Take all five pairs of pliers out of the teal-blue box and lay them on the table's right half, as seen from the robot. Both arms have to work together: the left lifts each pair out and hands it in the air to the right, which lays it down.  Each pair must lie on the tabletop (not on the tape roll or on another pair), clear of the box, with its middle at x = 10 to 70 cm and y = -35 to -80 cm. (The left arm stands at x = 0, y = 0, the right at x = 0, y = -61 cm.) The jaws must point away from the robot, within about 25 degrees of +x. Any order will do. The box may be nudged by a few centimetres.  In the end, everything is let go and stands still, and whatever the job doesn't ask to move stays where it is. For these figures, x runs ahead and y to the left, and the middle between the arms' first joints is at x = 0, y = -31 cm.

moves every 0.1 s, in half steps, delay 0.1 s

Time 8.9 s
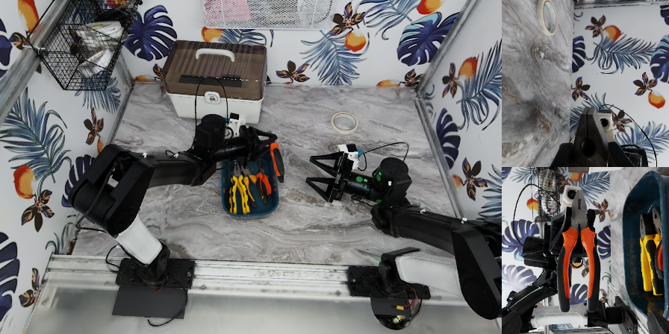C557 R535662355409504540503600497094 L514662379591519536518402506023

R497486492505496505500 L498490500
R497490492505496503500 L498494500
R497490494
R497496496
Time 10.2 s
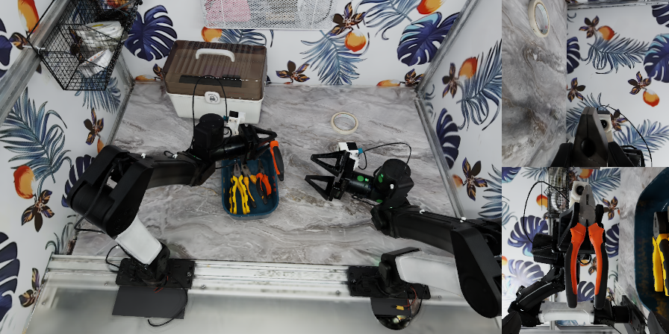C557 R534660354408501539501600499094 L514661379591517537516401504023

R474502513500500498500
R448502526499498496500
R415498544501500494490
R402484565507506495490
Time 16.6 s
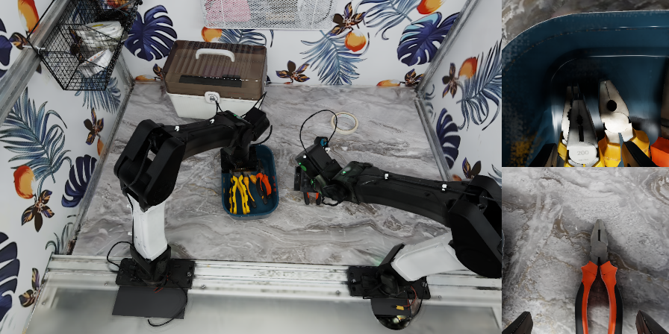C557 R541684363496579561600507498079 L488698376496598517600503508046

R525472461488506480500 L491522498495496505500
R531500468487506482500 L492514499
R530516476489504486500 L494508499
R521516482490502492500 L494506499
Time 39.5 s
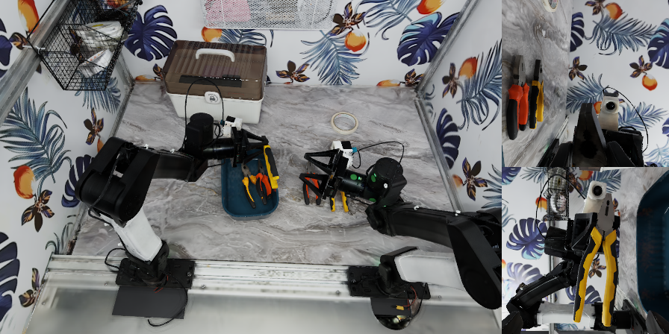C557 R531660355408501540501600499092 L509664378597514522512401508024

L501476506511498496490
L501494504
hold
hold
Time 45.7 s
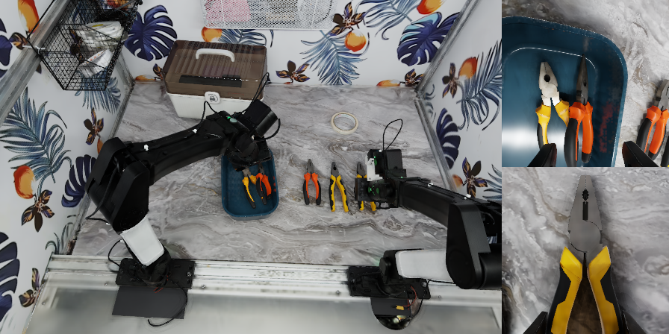C557 R585706362503588547600500495052 L500678373517592536594474522047

R504494509 L467536478487498519500
R501494508 L476524480490500512500
R501494506 L485514484493500507500
R501494504 L490508492
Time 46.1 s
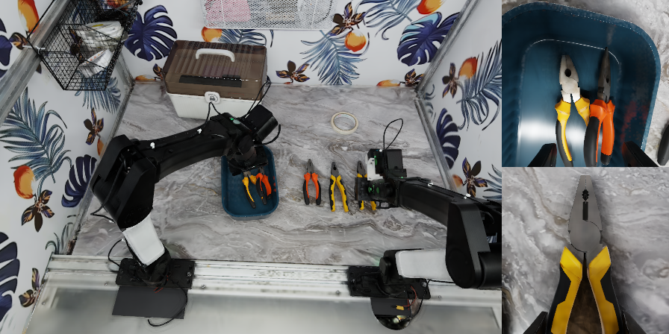C557 R585705363503588548600500495052 L496682370510595531595482524047

R500496502 L497502496
hold
hold
hold
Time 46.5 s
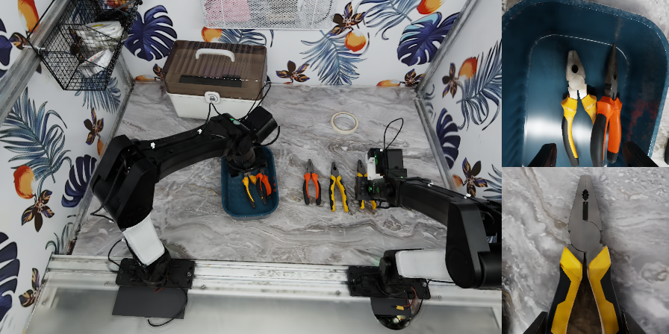C557 R586705363503587549600499495052 L495682369509595530596484524047

R498498500500498500517 L498516521494496503500
R498498498500498500517 L494532542489492508500
R498496498500500500516 L491558559481488516500
R498504490494500501500 L490568569475486517500
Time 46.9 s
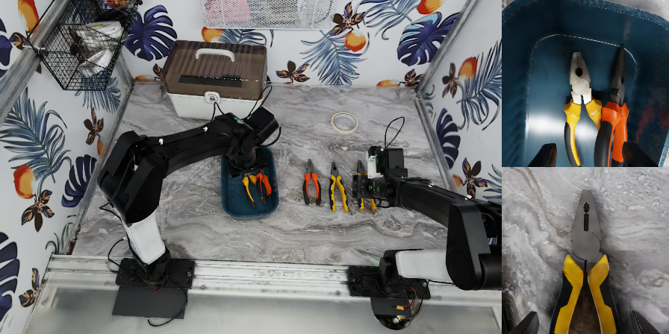C557 R585703365503585553600499496068 L494689373502597525595490528047

R499484482502500502500 L495566548478492514500
R498456480516500501500 L496560523480498512500
R497422462516500501506 L498544502483502509500
R497414440506500499506 L503532504487502506500
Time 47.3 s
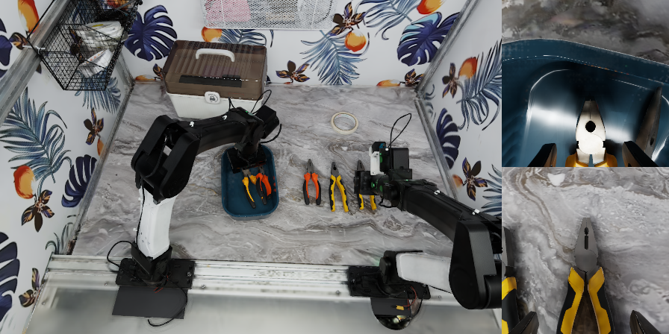C557 R585692367502576565600501496071 L492701379491599514594503533047

R499434427484500499508 L506526501491502504500
R499452429469500498505 L503524495491502504500
R501492439465502498500 L504514497492502501500
R500524447465502498500 L504504499
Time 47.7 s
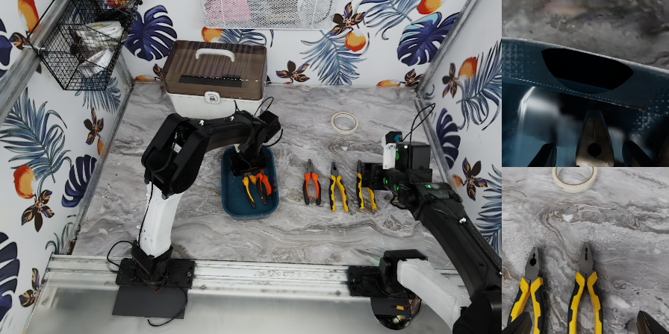C557 R585676362502573568600501496078 L492705379488599511594508533047

R501542453469502498500 L504502499
R500532465475502498500 L504502499
R500524476482502499500 L504502499
R500520480486502501500 L504502499
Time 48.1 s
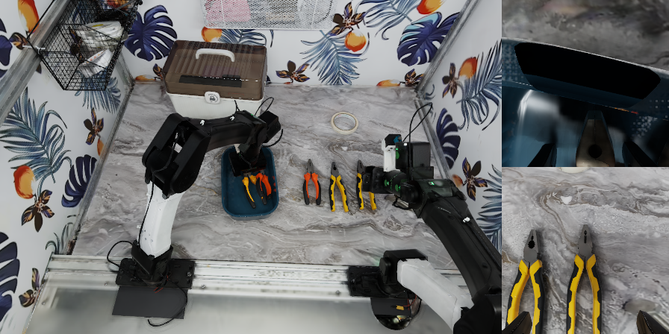C557 R585679358503579562600500496078 L492705379488599511594508533047

R501514486490502500500 L504502499
R500510490494502499500 L504502499
R501506496 L504502499
L504502499
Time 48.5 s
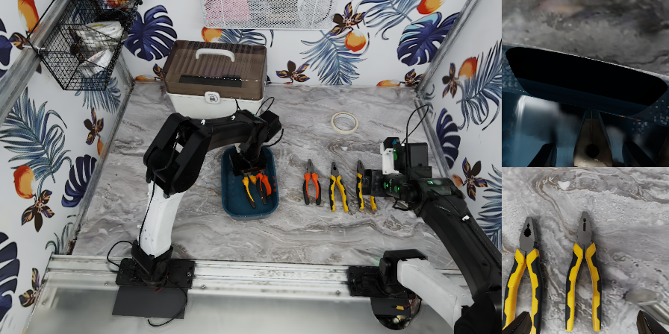C557 R585681356503582558600499496078 L493705379488599510594508532047

hold
hold
hold
L500502500500500500460
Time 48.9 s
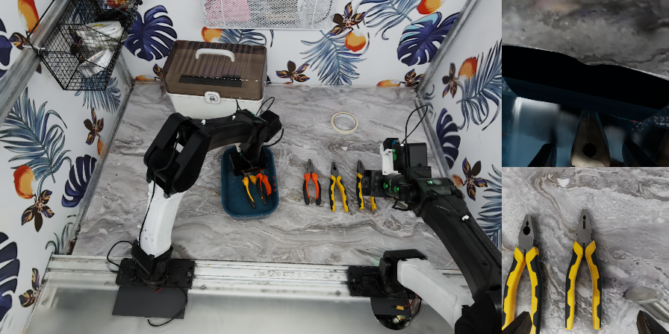C557 R585681356503582557600499495078 L493705379489599509594508532047

L500502500500500500460
L498500500500500500473
L498500500502500500477
L498500500502500500477
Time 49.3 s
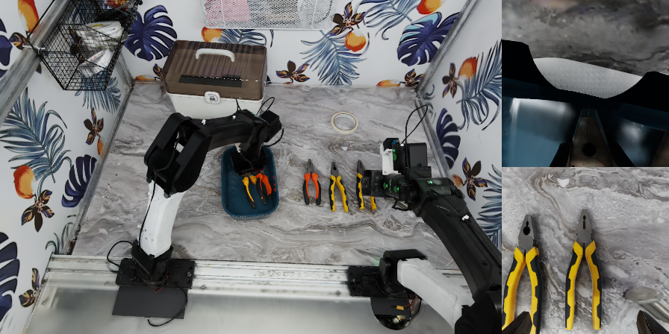C557 R585681356503582557600499495078 L493705379489599509595508532024

L500500500502500500477
L499474504508510497490
L498450509513522494490
R488494502499498508500 L492446510513538494490
R480492502499498516500 L487444508511548496490
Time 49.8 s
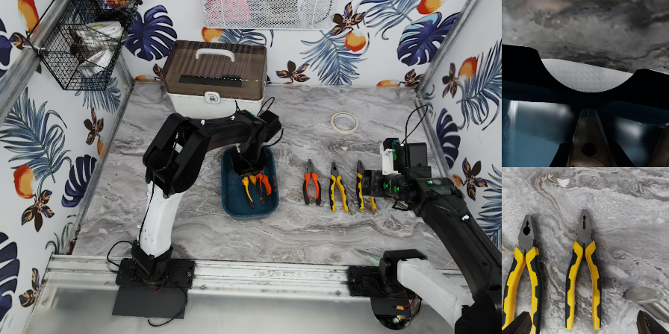C557 R585681356503582557600499495078 L493705378490599510597507524024

R461486499498496531500 L490444512513544494490
R446486494494492544500 L495446515513538494490
R433486488492490554500 L503426514518526488490
R424484486489488563500 L510404512523518483490
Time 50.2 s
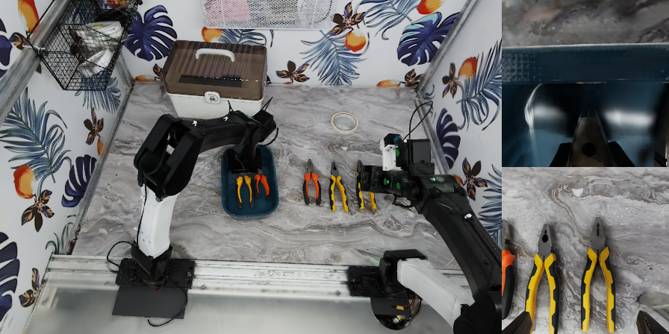C557 R581677358491580559599514497078 L490703378492599512600507505024

R416484483488488567506 L520360510533512469490
R414480483487486572506 L530326511541508456490
R414478483489486571505 L538334507535506439490
R416474485489486573500 L543358504525504426490
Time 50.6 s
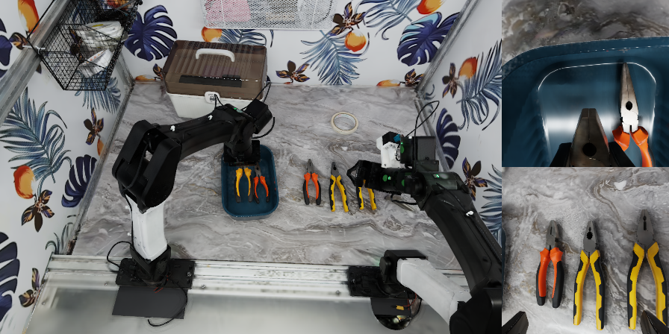C557 R571675357465576555590543499085 L493684378509596525600491500024

R414470487491486573500 L549398503513506418490
R417472489491486573500 L554418508508506411490
R416476487491486573500 L565418508507508405490
R418478485491486573500 L573404511512508398490
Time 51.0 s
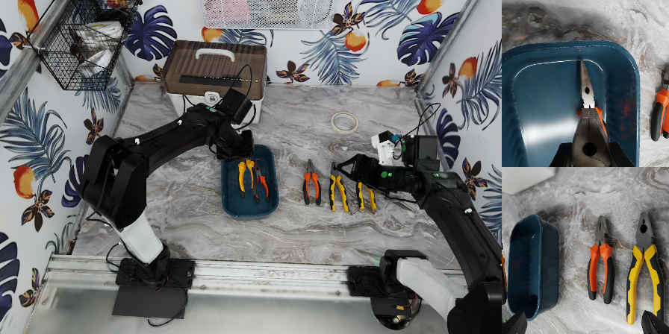C557 R560670357440562551572569500085 L495679377539589524591459503024

R418472487491486573505 L578388514515508394490
R418466487493484572505 L580376516516510391490
R419458489497484574500 L580376516516510391490
R421456488497484574500 L578376516516510391490
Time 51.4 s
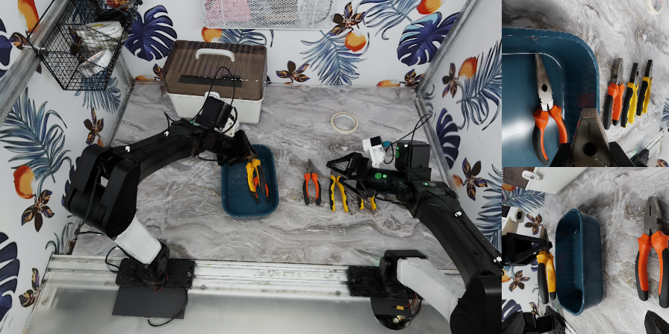C557 R550668356422541547546589498090 L501677376570567522568427507024

R425452490499486571500 L576374514518510391490
R428444493501486569500 L572368515518510391490
R440442495505488560500 L564374517520510401490
R450438495509490551500 L556380514520508411490
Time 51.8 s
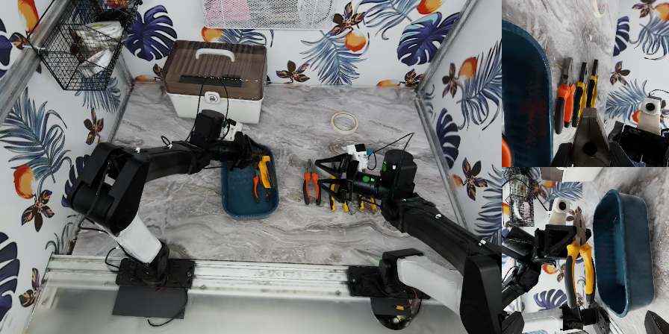C557 R539667355411518542516598492090 L509675377590537523535407513024

R472442493513494536500 L540382509523508429490
R486452492515496524500 L527384503527508446490
R498466490513500514500 L518386499529508460490
R498488488507498507500 L515398493529508470490
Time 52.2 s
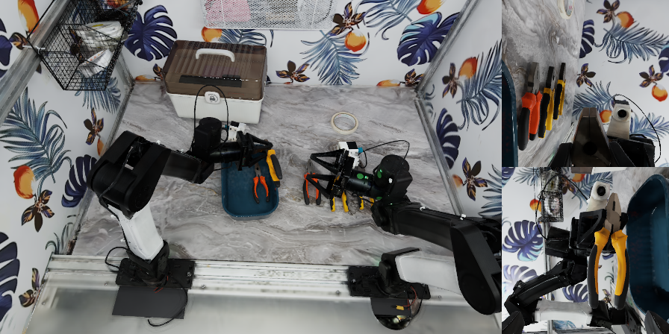C557 R535660356408503540502600498090 L512671380595518525515402514024

R500502488 L511416492526508477490
R500508488 L508426490523508481490
R498510490 L508432490521508484490
R499506492 L507438493522506486490
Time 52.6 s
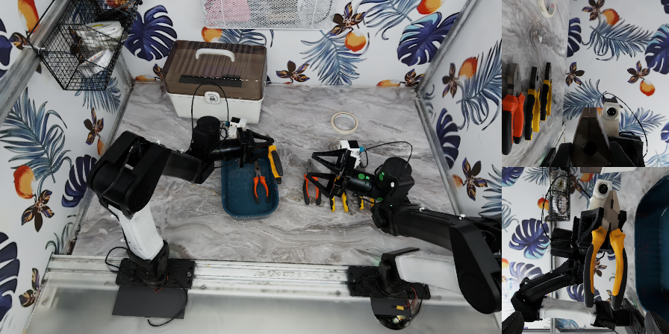C557 R535659355408501540500600499090 L513668380596513523510401511024

R499504496 L505444495520504488490
L502450500519502490490
L500462502515500493490
L501478504509498496490
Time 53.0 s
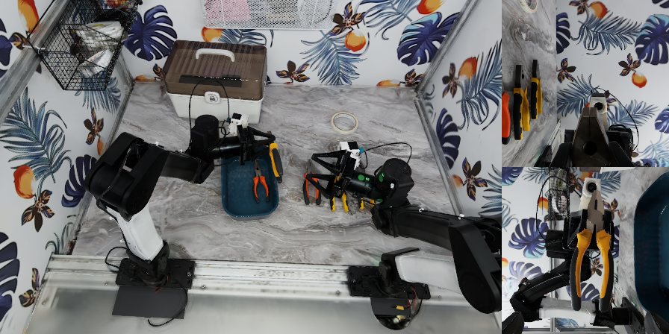C557 R535660355408501540500600499090 L514662378597507522506400504024

L501492506
L501500506
L501500506
L501500506
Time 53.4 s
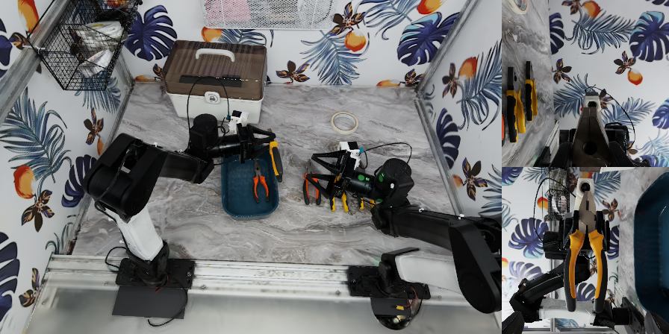C557 R535660355408501540500600499090 L514660378597505522505400502024

L501502506
L501502506
L499502506
L499502504
L498504502
L498504502
L500506500
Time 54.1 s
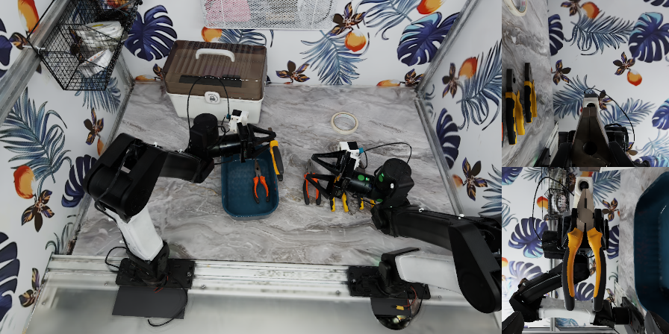C557 R535660355408501539500600499090 L514660379597505523505400502024

L500504500
L500504500
R472498511499500494500 L500504500
R443496523498500490500
R408492543499502486495
R394490564501508486495
R410496565502514489493
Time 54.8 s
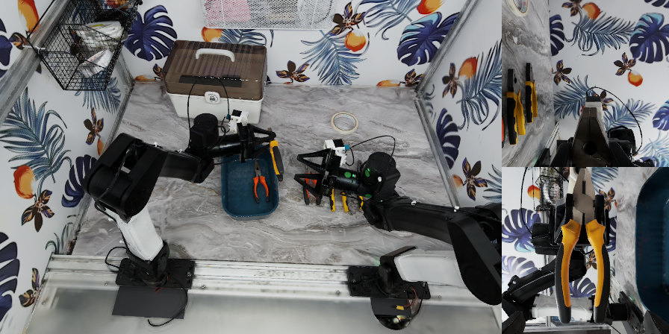C557 R521660356406506533506600498086 L514660379597506523505400502024

R434500559503516493500
R470496544504516497488
R488488533504512499490
R498480523506510501494
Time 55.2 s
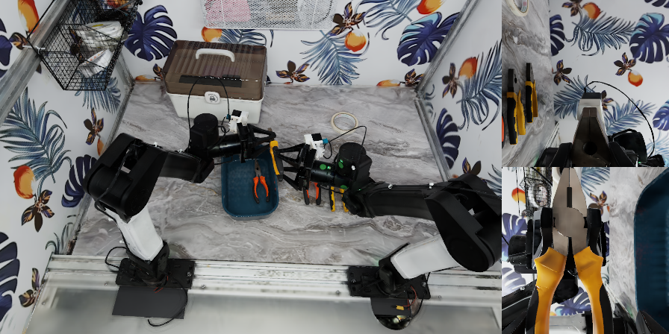C557 R514662362407510536510599497072 L514661379597506523506400502024

R497482517504506501500
R497482515504506501500
R496482513504504501500
R496484511504504501460
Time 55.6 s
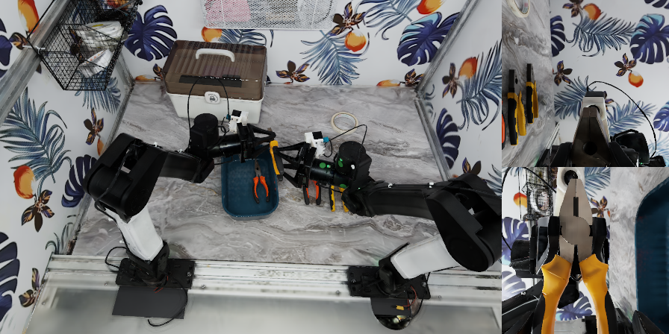C557 R513661363408510538510599498072 L514661379597506523506400502024

R497490505502502502460
R498496500500500502460
R498496500500500502460
R498496500500500502460
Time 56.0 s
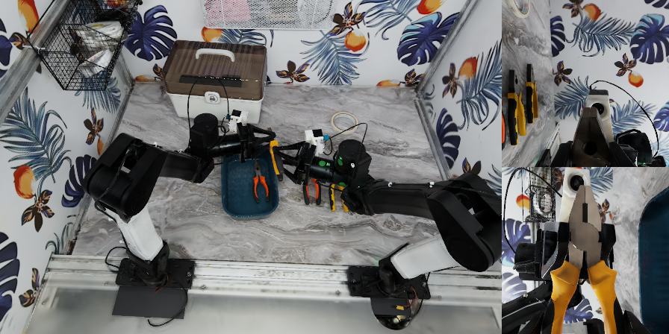C557 R513660364408510539510600498058 L514661379597506523506400502024

R498496500 L498500498500502498527
R498496500 L496500499500502498527
R525496491502500500490 L485502495500502500523
R550486485504500499490 L473512489
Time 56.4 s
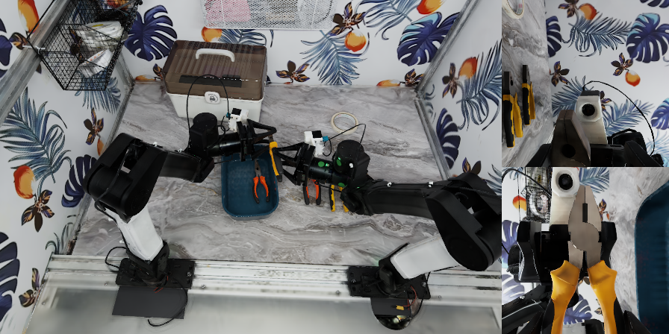C557 R513662364409511539511599497058 L514659379597504523504400501050

R596498478509504480490 L458520479496502513500
R632512478513506463490 L442528474496500523500
R642530478516506442490 L454546470493500538500
R638552474513502428490 L470572469487502551500
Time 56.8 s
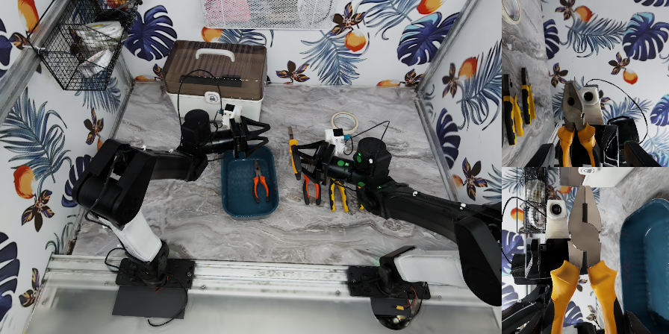C557 R533660365416521550524597500058 L508654379597505525507400494050

R627566472507498419490 L484594470481502562500
R625564473509496417490 L486596478480498567500
R625558473511496417490 L485596474482498568500
R625552475513498414490 L482598471483496570500
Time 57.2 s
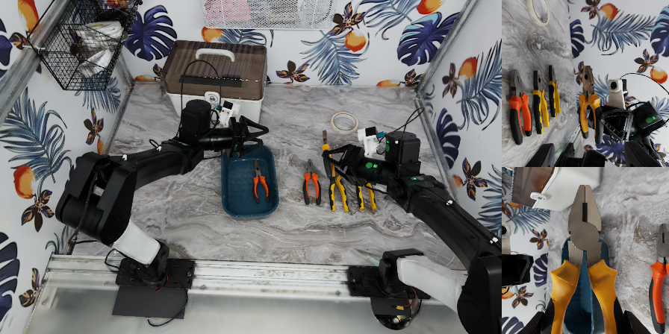C557 R555669364434551556560580498058 L508658378593528525530405495050

R627546481515498414490 L478598469483496572495
R630538486517500414490 L474594468485496572495
R635534493518502413490 L470590469485496572500
R638530499520502413490 L468592469485496574500
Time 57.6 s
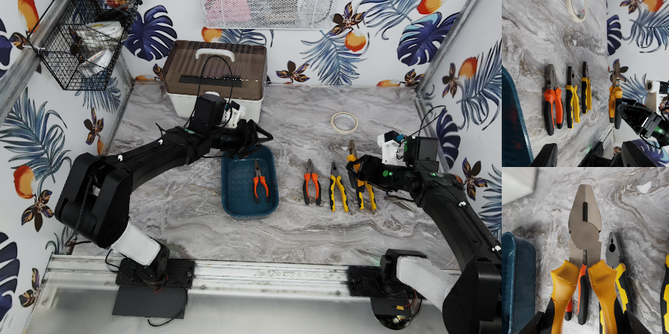C557 R575678362463571560588548496058 L509663377582551526554416495046

R645530504520504413490 L466596470485496574500
R649538503518504413490 L462600468484496576500
R631554504509502429490 L457600467484494578500
R610560510502498443490 L455594468484494578500
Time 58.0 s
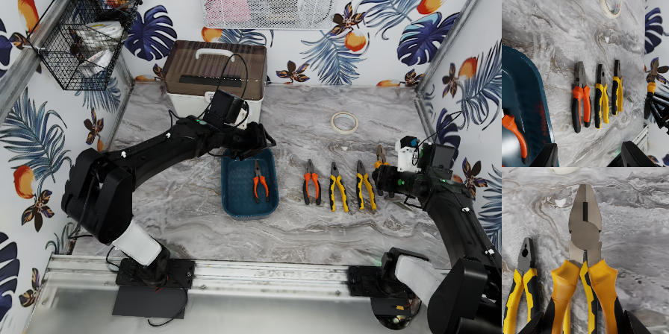C557 R597686361497578563599510493058 L510668375565571527574433496046

R572560517493494465490 L453590468486494578500
R544558518488494482490 L447588469486494578500
R522544518491494494490 L445584467486494576495
R513534516494496501490 L443580468487496574495
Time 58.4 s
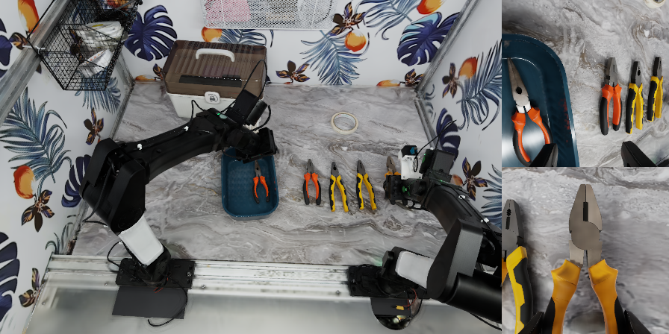C557 R605699360505585552600498494058 L510673374544585528589455497044

R509518517498498502490 L441572468486496568500
R510510519501498504490 L439566469487496561500
R508502521503498504490 L440556471487496549500
R508498521505500503490 L444548472487496539500
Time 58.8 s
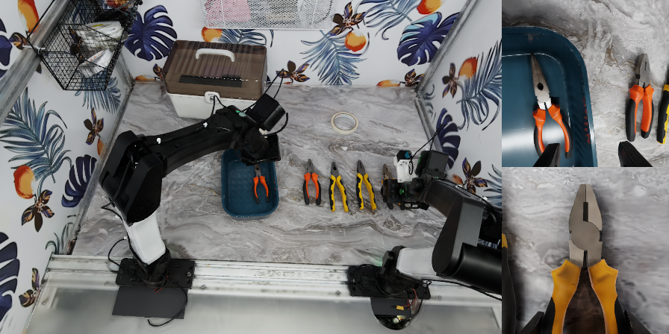C557 R606704360503589546600499495058 L510678373527592528596473498041

R506492519507500503490 L449542475487496531500
R503490516507500503490 L455538476487498527500
R503490514507500503490 L457538475487498527500
R502490512507500503490 L459538475486498525500
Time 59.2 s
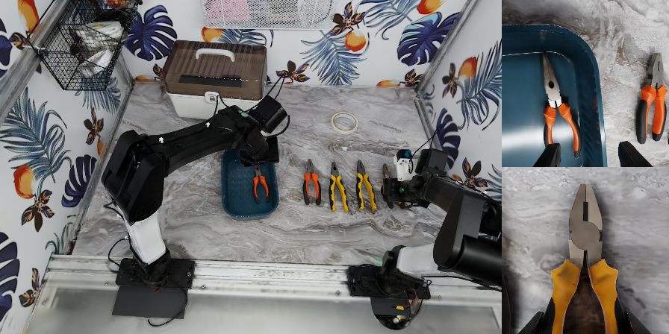C557 R606705361503589546600499495058 L508679373523593528597477499041

R502490512507500503490 L463534476488498523500
R502490512507500503490 L470524479491500516500
R502490512507500503490 L478514482494500511500
R500492510507498503490 L485510486495500507500
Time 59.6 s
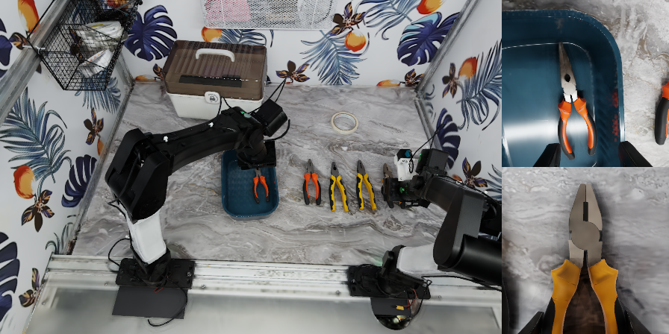C557 R607704361504588547600499495058 L504682371515596525599484500041

R498494509 L490510490
R495498505 L495508493
R496500503 L497504496
hold
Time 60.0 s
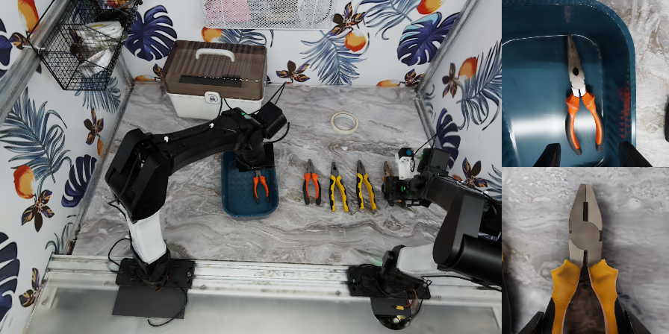C557 R606703362502587549600500495058 L503683370513596523599487500041

hold
hold
hold
R500500498500502498518 L502514522494494503500
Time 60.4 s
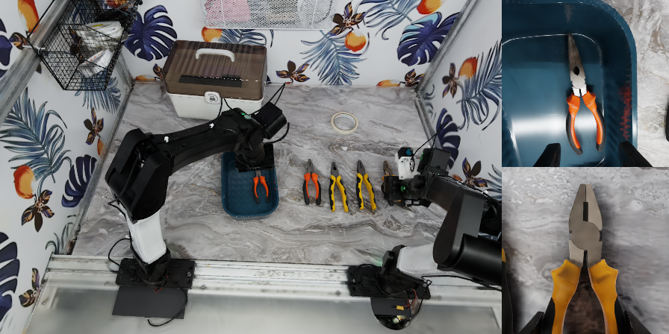C557 R606703363502587549600500496058 L503683370513596523599487500041

R500500498500502498518 L501532540489488508500
R500498498500502500516 L500560557482484513500
R500502488 L497576562479482518500
R496478480506502497500 L494574544479486516500
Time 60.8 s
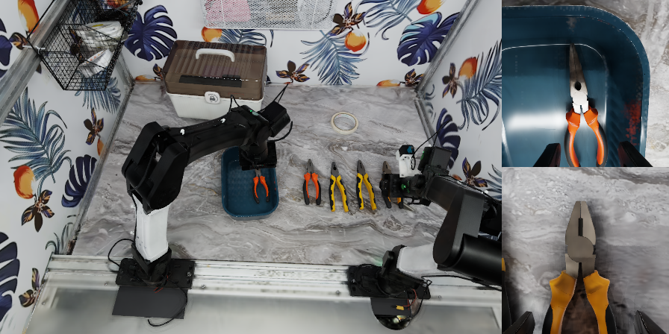C557 R607702365503586552600499496074 L504692376505598517600494507041

R494450479517502493500 L496564521480492514500
R493416461515502495506 L495546505486496511500
R488414437504502501506 L498534502489496506500
R484436424486500511508 L500528500491498506500
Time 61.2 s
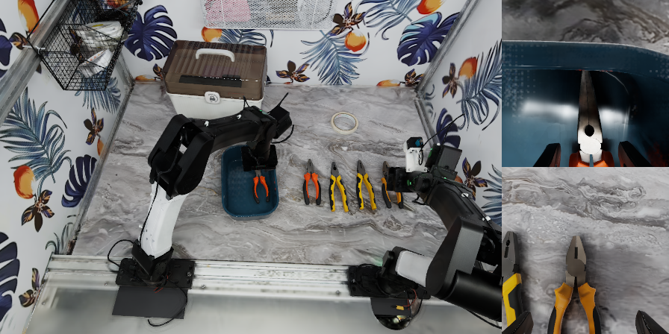C557 R608685365509575566600493494080 L503702378497600509600502510041

R480454424475498517505 L502528498491498506500
R476496435471496518500 L502518498492498503500
R473528444470496516500 L500508500
R473542454474496513500
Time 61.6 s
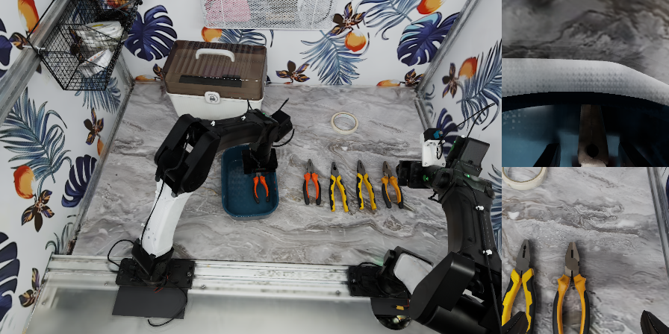C557 R609675360507576565600496495084 L502705378494600506599505510041

R479536463479498510500
R484528470483500509500
R487526474485500507500
R488522478487500506500
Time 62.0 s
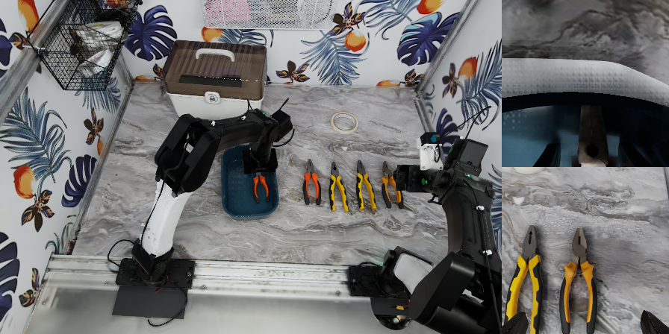C557 R607677358504579561600498496084 L502705378494600506599505510041

R493518483491500504500
R496514489494500503500
R497510494
R499506496
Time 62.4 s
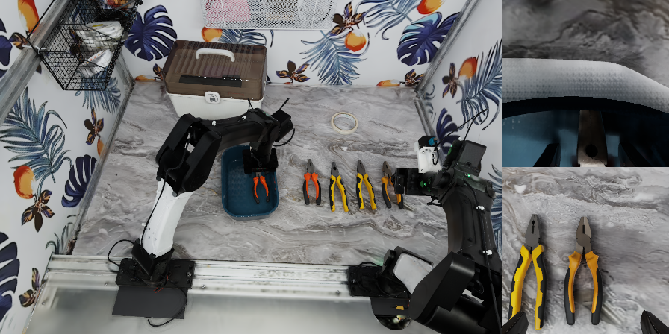C557 R606679356503581558600500496084 L502705378494600505599505510041

R500506498
hold
hold
hold
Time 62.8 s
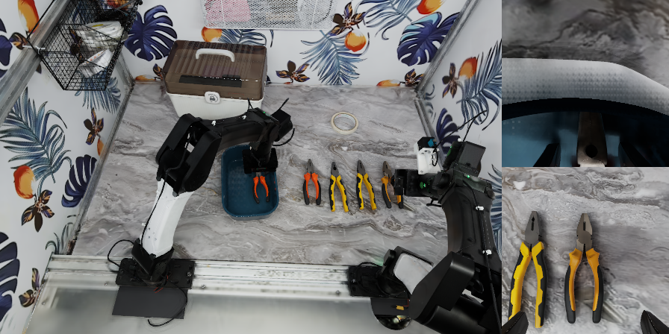C557 R606680355502582557600500496084 L502705378494600505599505510041

hold
hold
L500502500500500500460
L500502500500500500460
L500500500502500500482
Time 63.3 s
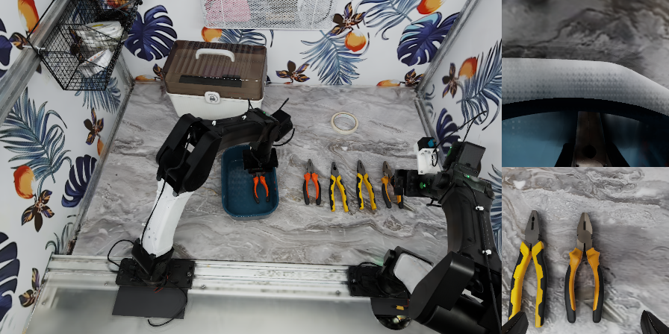C557 R606680355502582557600500496084 L503706378495600505599505511018

L498500500502500502483
L498500500502500502483
hold
L499450504511500492490
L499400508521500482490
R478494500498498513500 L493348505531498472490
R455490500497498525500 L491302508542498464490
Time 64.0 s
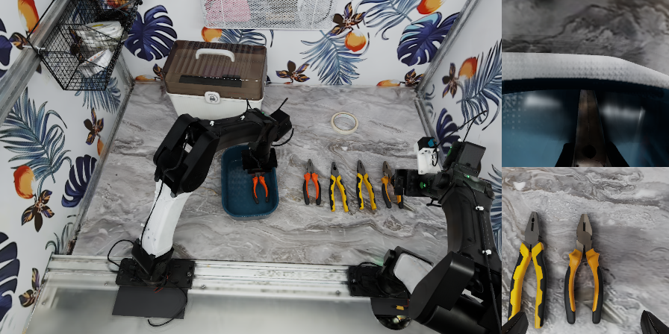C557 R606679356502581558600501496084 L502700377498600508599501511018

R416480499495494548500 L494290509543498449490
R386468499492492567500 L495306507540498442490
R369460498491492581500 L509366502526502430490
R361458495488492590500 L527410503516508420490
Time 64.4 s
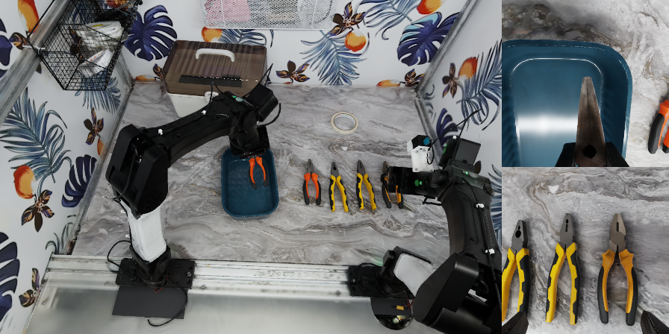C557 R593677356480580557597524501084 L499673378521594527596475512018

R358460492485492594505 L545436504512516410490
R358456494485492594505 L558432507515520404490
R358452494485490596500 L569414512519520397490
R362454493485490596500 L574394515524520390490
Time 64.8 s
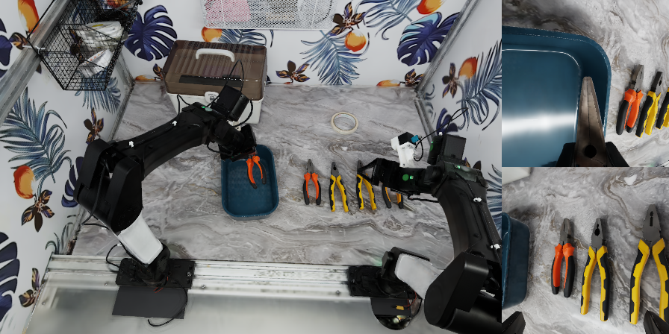C557 R573672356445566551578563504089 L499675376552582523582444514018

R365454495485490596500 L574390517526520387490
R368444500489492596500 L572390515526520389490
R369432508493492593505 L570388514526520389490
R370422514495492594505 L567382512528520389490
